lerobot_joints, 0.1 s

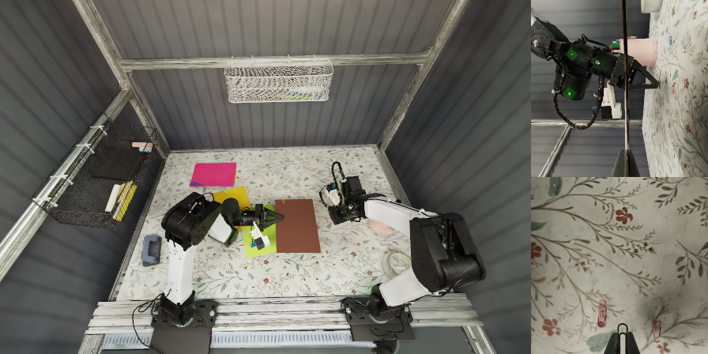R joints 8 92 48 -25 -5 -10, 326 -236 41, 34 15 -93, 34 -94 -2, 7. L joints -27 124 39 84 63 90, 288 -12 107, 0 -100 -1, -1 1 -100, 0. Camera -79 23 821, 62 2 -79, -1 -100 -3
{"right_j1.pos": 8.3, "right_j2.pos": 91.5, "right_j3.pos": 47.5, "right_j4.pos": -24.8, "right_j5.pos": -4.6, "right_j6.pos": -9.6, "right_grip.pos": 7, "left_j1.pos": -27.0, "left_j2.pos": 123.8, "left_j3.pos": 39.2, "left_j4.pos": 84.3, "left_j5.pos": 62.6, "left_j6.pos": 89.7, "left_grip.pos": 0}

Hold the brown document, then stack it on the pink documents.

{"right_j1.pos": 8.5, "right_j2.pos": 94.3, "right_j3.pos": 46.7, "right_j4.pos": -21.9, "right_j5.pos": -1.6, "right_j6.pos": -4.0, "right_grip.pos": 3, "left_j1.pos": -27.0, "left_j2.pos": 123.8, "left_j3.pos": 39.2, "left_j4.pos": 84.2, "left_j5.pos": 62.6, "left_j6.pos": 89.7, "left_grip.pos": 0}
